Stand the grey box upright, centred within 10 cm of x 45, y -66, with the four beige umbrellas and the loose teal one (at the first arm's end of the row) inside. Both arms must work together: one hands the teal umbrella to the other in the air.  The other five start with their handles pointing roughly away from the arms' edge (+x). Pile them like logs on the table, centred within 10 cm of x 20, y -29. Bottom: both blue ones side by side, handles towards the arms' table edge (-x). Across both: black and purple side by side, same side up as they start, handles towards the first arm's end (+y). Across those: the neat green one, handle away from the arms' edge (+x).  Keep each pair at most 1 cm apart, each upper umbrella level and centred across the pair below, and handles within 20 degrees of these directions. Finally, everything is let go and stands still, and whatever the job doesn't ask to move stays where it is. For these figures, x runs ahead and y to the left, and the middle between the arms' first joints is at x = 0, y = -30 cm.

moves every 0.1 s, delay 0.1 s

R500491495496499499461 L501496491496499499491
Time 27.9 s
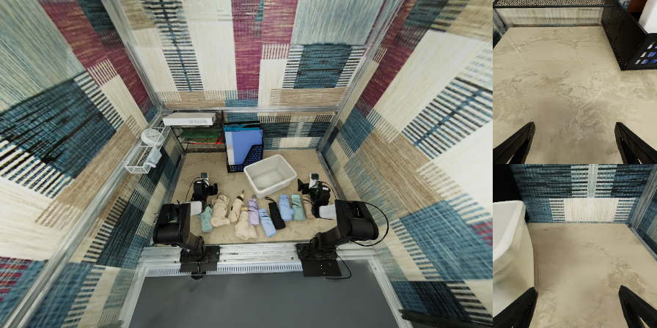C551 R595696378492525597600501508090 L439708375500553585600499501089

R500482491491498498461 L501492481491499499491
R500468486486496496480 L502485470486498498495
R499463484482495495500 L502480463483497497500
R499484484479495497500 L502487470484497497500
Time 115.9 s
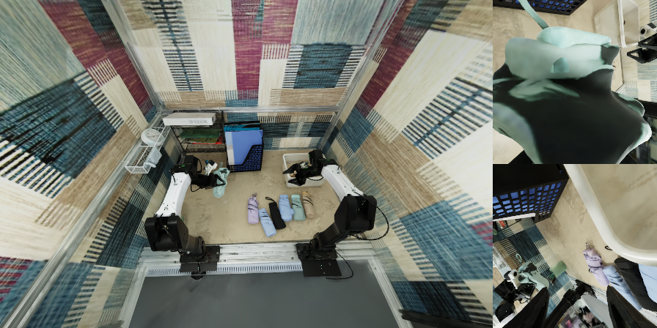C551 R558676368426565520551573454063 L470668349573565520568430479046

R477482486520487512500 L537486500507504477490
R475480485521487514500 L541483500508505475490
R474479483524487515500 L544480504510505472490
R478481484521489513500 L535483502509504477490
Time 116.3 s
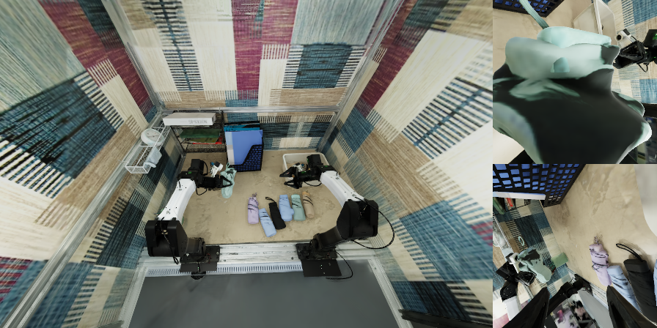C551 R551676363418554519547582468063 L481669349583551521555420476046

R476478483523488514500 L539480501510505475490
R474476484526488516500 L542475504512505473490
R478480485521490513500 L533477502511505477490
R477478483522490515500 L537473502513506475490
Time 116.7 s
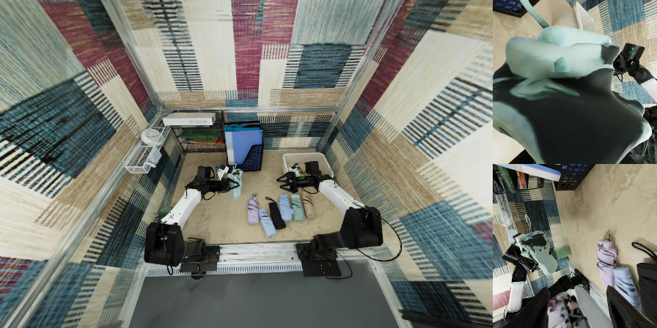C551 R545677356411543518540590484063 L493671348592534521539412473046

R476475484525491516500 L540469503516505473490
R480478485522492514500 L532474502514505478490
R478475484524492515500 L534476500513505478490
R477472484527492517500 L534476501515503477490
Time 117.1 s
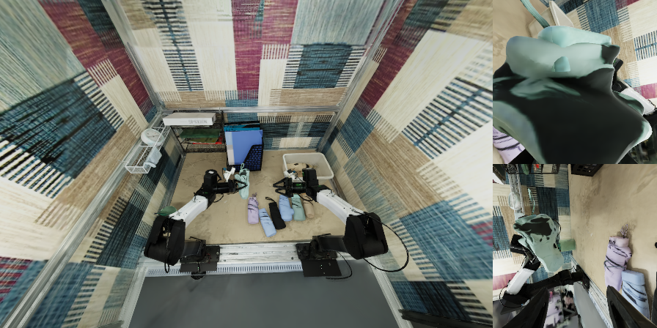C551 R539677351406531517531595499063 L503669348597515520521408468046

R474475477528492518500 L527477501514501480490
R476472478528493518500 L518476501513500484490
R480467484528495517500 L509472501514499487490
R484467488526497515500 L503475501513499490490
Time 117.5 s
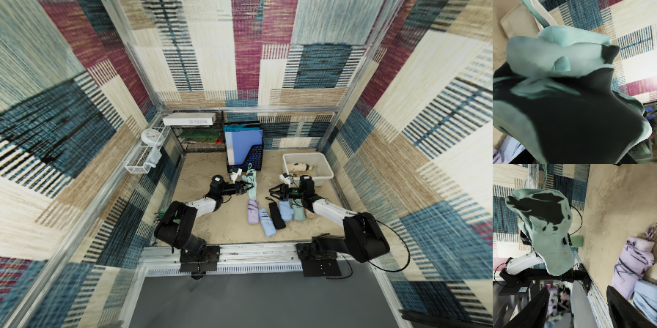C551 R532677343402516514518597516063 L512669347599501517507407465046

R488473491522499513500 L501484500510499493490
R491477491519500511500 L501490499507499495490
R493480492517500510500 L500493499505499497490
R493481492515500509500 L500495499505499497490
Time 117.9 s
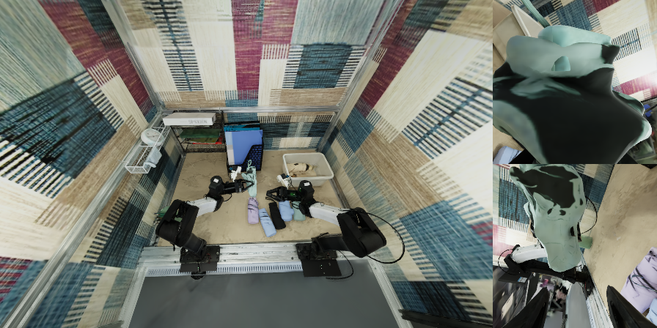C551 R527674340401505512508595530063 L512664348598495518502409459046

R496482493513500507500 L500496499504499498490
R496483493512501507500 L500496499504500498490
R496485492512501507500 L500496499503500499490
R496488492510501506500 L500497500
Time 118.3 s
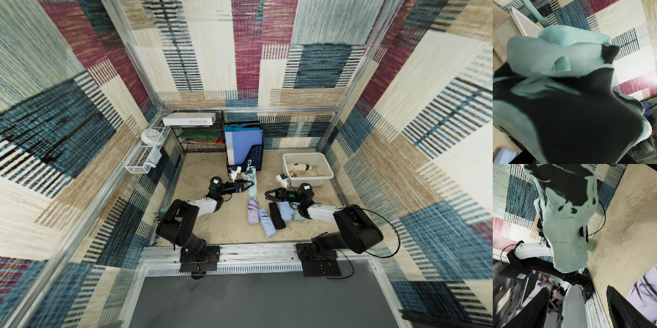C551 R526672339401499512504593537063 L513664348598493518501410457046

R498489494508500505500
R500487496507501505500
R501488496506501504500
R501489496506501503500
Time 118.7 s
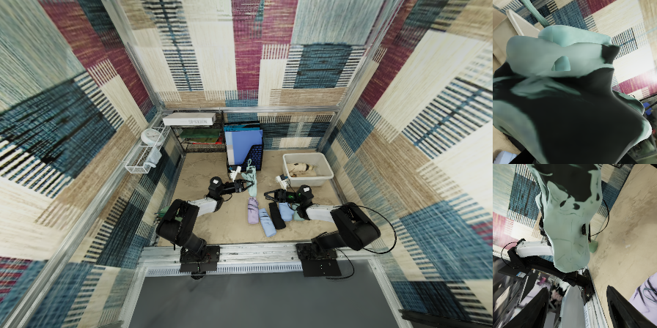C551 R525672338401497512502592540063 L512663348598492518501410456046

R501490495505500503500
R501491496505500503500
R501491497504500502500
R500493498503500502500
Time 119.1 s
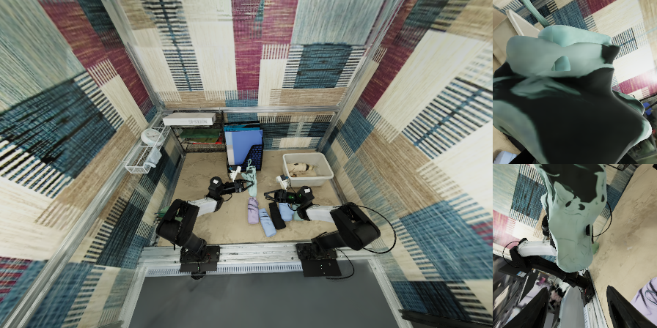C551 R525670338401495512500591542063 L512663348598492518501410456046

R500496499
hold
hold
R500503501
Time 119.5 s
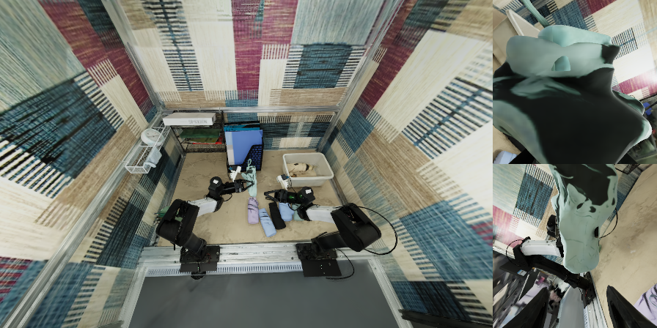C551 R525668337401492512499589545063 L512663348598492518501410456046

R500503500
R500503501
R500503501
R500502501
R500502501
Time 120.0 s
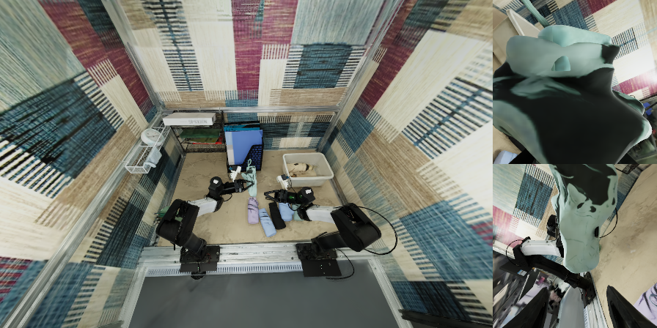C551 R525669337401492512499589545063 L512663348598492518501410456046

R500502501
hold
hold
hold
hold
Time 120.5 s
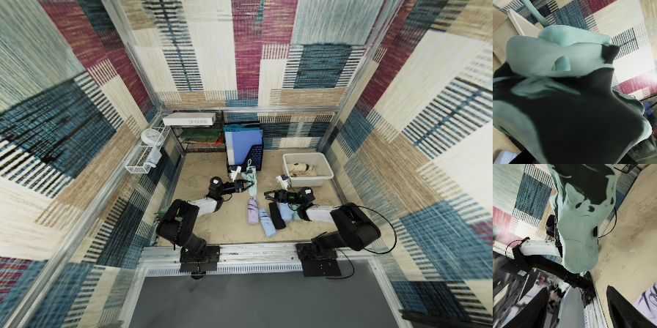C551 R525669337401493512499590545063 L512664348598492518501410456046

R494499500500500499515
R488497500500500500515
R480495501500500500508
R474491504
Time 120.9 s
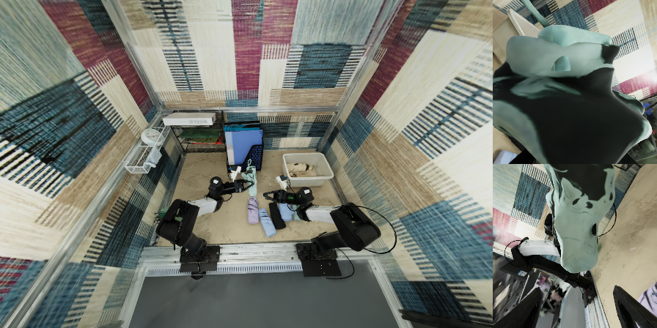C551 R523670336401494511499590543078 L512664348598492518501410456046

R472491507
R474493508
R478495508502503500500
R486495507502503500500
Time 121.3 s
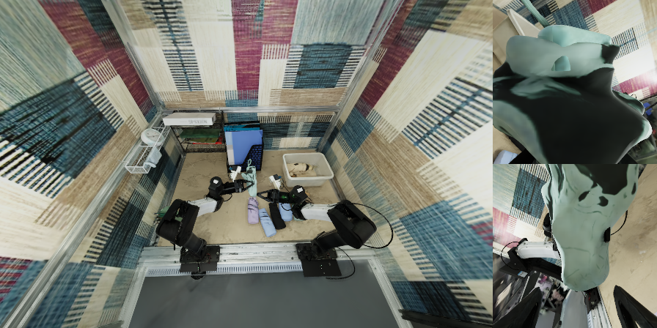C551 R514668336401493510498591542078 L512664348598492518501410456046

R488495507502502500500
R488494506
R487494505
R487494504
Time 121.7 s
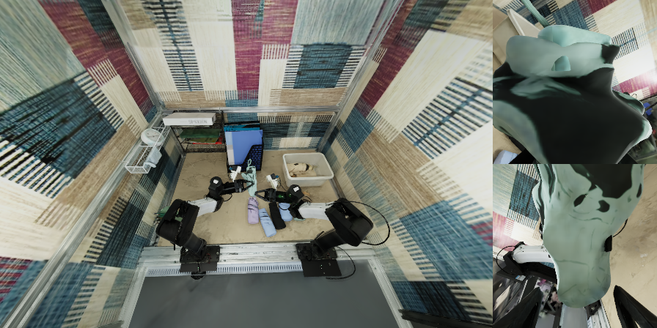C551 R511668338401494512499591542078 L512664348598492518501410456046

R489495504503501500500
R489495504503501500500
R489494503503501501500
R492494503503501501500
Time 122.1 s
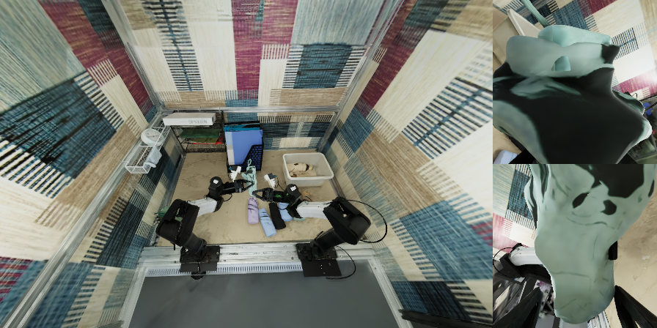C551 R508668338401494512500591542078 L512664348598492518501410456046

R494494502503500501500
R497493502503500501500
R497493502503500501500
R497493502503500501500
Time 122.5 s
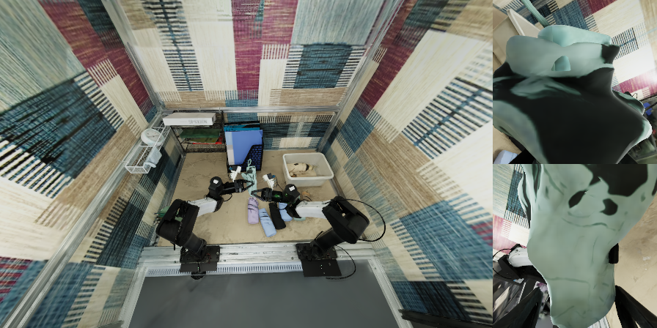C551 R507668338401494512500591541078 L512664348598492518501410456046

R497493502503500501500
R497495501503500501500
R498498500
hold
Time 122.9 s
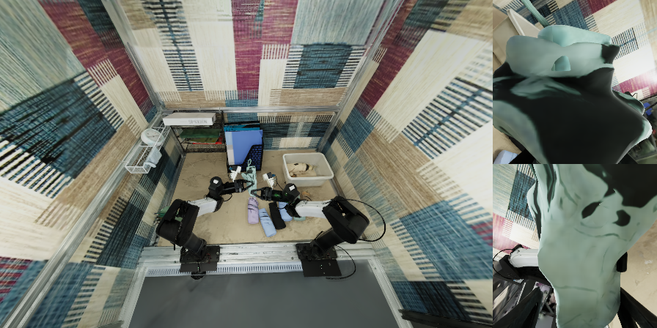C551 R506667339401493512499590543078 L512664348598492518501410456046

hold
hold
hold
R500498500500500500460
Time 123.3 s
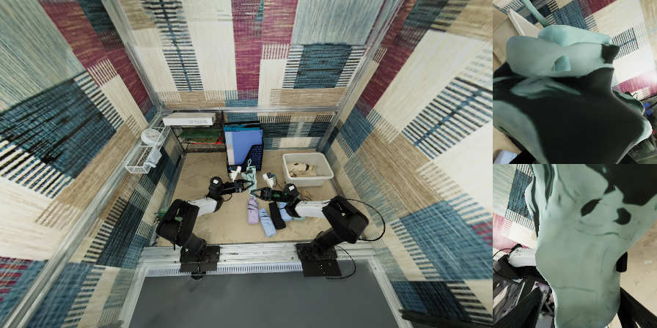C551 R506667339401494512500590544078 L512664348598492518501410456046

R500499500500500500460
R500498499501500500475
R500496498501499501488
R500496498501499501489
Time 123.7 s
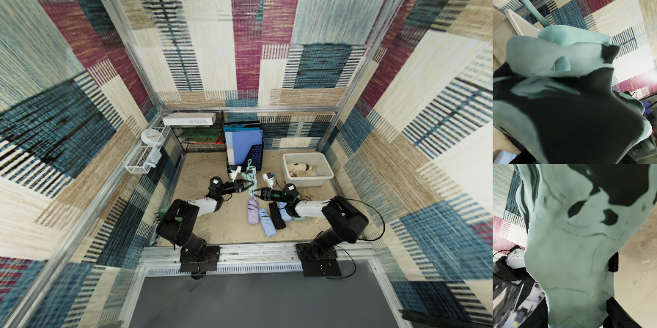C551 R506668339401494514501590543046 L513663348598492517500410456046

R500496498501499501489
R500496499
R500496499
R500496499
R500496499
R500496499
R500496499
R500496499
R500496499
R500496499
R500497499
R500497499
R500497499
R500497499
R500497499 L500501500500500500525
R500497499 L500501500500500500525
R500497499 L500501500500500500518
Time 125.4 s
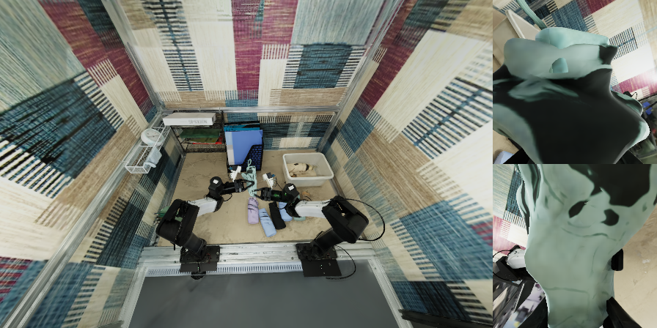C551 R506668339401494513500591542045 L513663348598492518501411455060

R501497502
R502498503
R502499503
R515501501 L489502497
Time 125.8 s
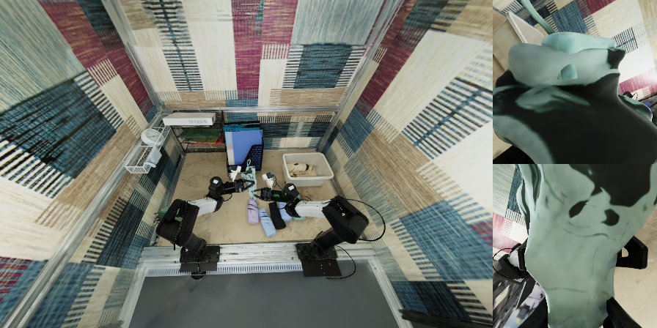C551 R506667338401494511499590543045 L513663348598492518501411455070

R528503500502501499490 L477503495
R541506501503502496490 L469505490498501501500
R546508503505501493490 L465507486496501503500
R535512500503500491490 L475503483497503503500
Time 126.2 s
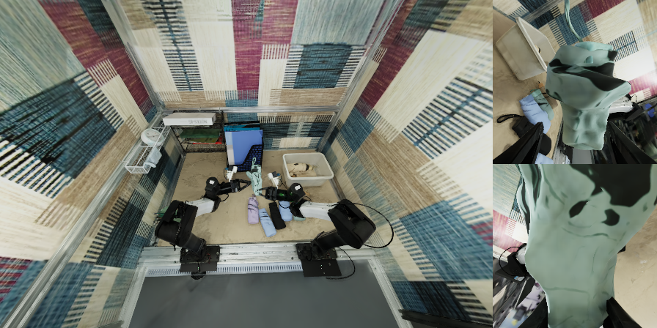C551 R514664340401492514500588547045 L506664349598493521503411455070

R532519504504499485490 L487507480494504508500
R532527509504499480490 L495516479490504513500
R523527508501498483490 L498518483490503511500
R525523512503499481490 L505521485487502515500
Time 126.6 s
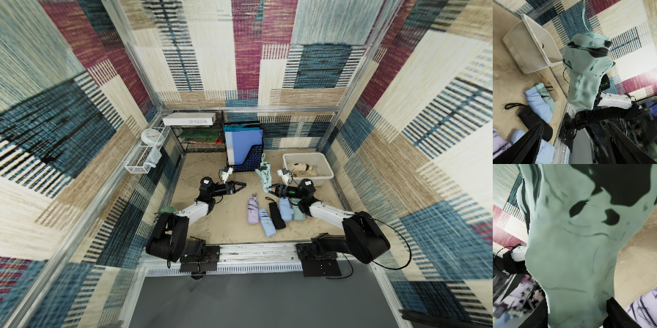C551 R526662343401500517509581557045 L501663344598499520508410457070

R528524512504498479490 L511525485484501519500
R535522515507497476490 L515525482483500523500
R540522517508497475490 L515526479483498525500
R539527511507495474490 L513531480481496526500
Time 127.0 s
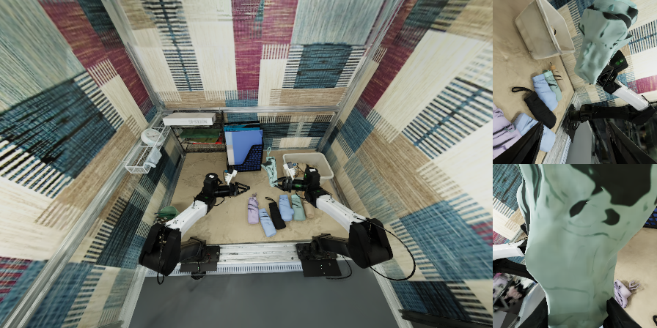C551 R535661352404515522526569568045 L505667341597517518522409466070

R538533507503493474490 L510534480480495528500
R538537504501493474490 L508533481481493528500
R539535503501493474490 L508530482483493528500
R539531502501492475490 L507531483483491528500
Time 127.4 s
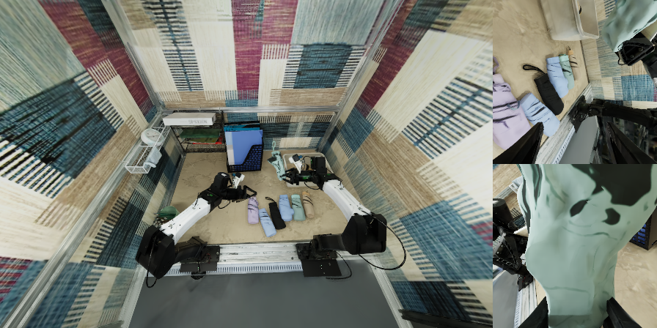C551 R548662362410535527541547578045 L512672334589542515544413480070

R539527502501491476490 L507532484482490529500
R539526502501491476490 L505531484483488529500
R538525501500490477490 L505529485484488529500
R538525501499490477490 L504527485485487529500
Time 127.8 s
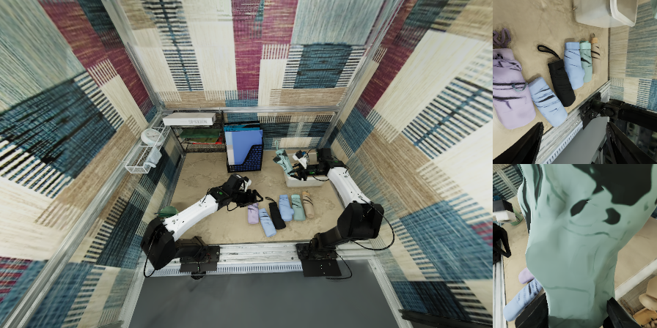C551 R561665370421554531548522585045 L518679329575565512566425492070

R538524503499490478490 L503527485485486529500
R538524503498490478490 L502526484486485529500
R538524503497490478490 L500526483486484529500
R537524503496490479490 L499526483488484530500
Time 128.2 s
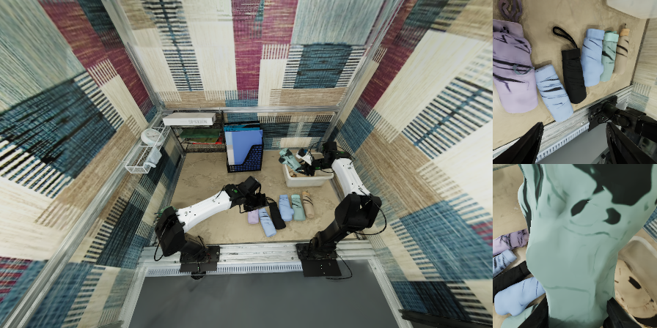C551 R574666378436568534544497590045 L524684324556583508583444505070

R538524502495490479490 L498525482488484530500
R538525502494489479490 L498525482489484531500
R538525503493489479490 L496524481490484532500
R538526503493489479490 L494522482491484531500
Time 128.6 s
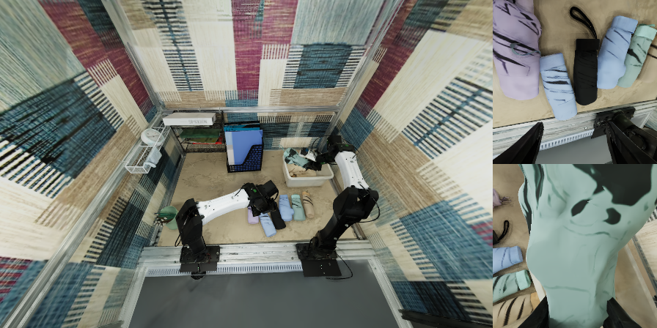C551 R587667386452579538533476591045 L530690319533594505593467518070

R538526502492489479490 L490521482492485530500
R538527501491489479490 L485517485494487526500
R538527502490489479490 L482513487495489522500
R537531500489490480490 L479508490497492517500
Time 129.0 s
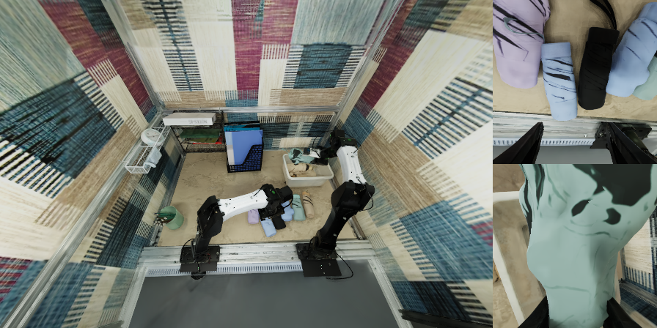C551 R599668394471586541515462591045 L535695315513599502595487528070

R536534498487490481490 L480505493498494512500
R531545491483492487490 L482504495498495510500
R526554488480494491490 L484504496498496509500
R519564480476496498490 L485504496498497508500
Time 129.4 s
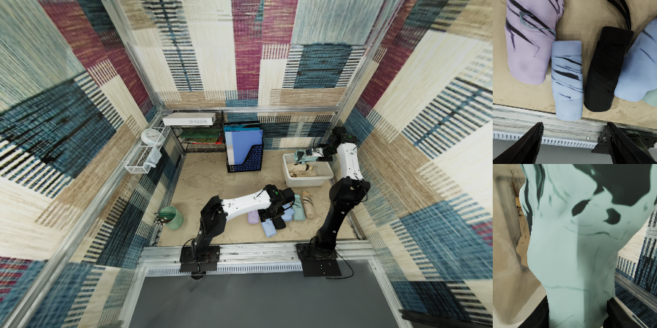C551 R611672400487590541498459591045 L533695314507600501595493532070

R513568477474498502490 L487504496498497508500
R507560475476500504490 L489505496498498507500
R504560473475501505490 L492504497499498505500
R501558471475501506490 L495502498
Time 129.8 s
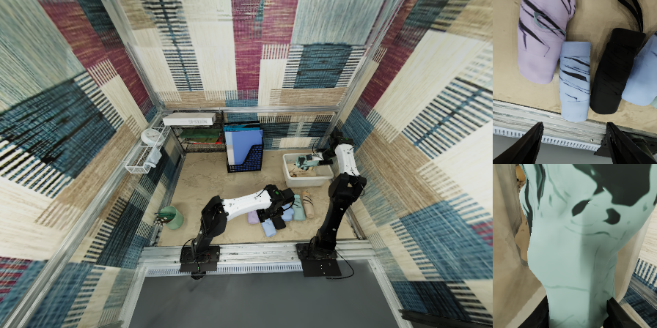C551 R616684401490595531494469595045 L531696314502600500594498534070

R500559470475501507490 L497501499
R499549470477501507490
R497544468477501507490
R496541468478501508490
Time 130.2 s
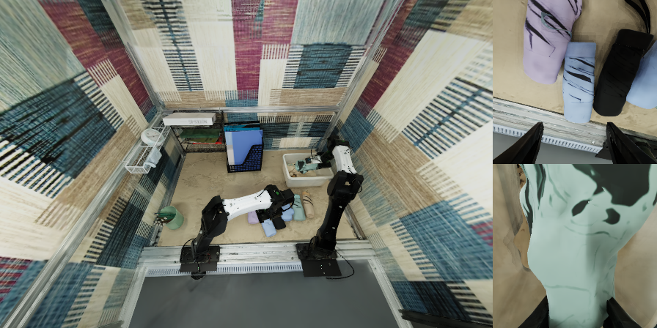C551 R618694400490597523494476597045 L530696313500600500594500535070

R495540469478501508490
R495538468478502508490
R494534468479502507490
R494533469479502507490
